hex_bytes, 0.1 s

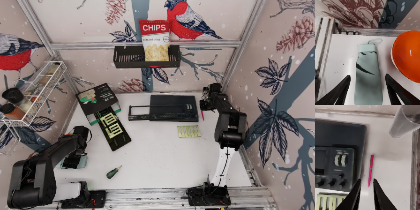R 311 782 647, -4 88 48, 100 1 8, 24. L -476 816 305, -58 82 -4, -6 1 100, 72. Camera 874, 0 76 65, 100 0 0

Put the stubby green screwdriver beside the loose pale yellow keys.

7EB7927C284680379769480B8057CF7F380F81A315
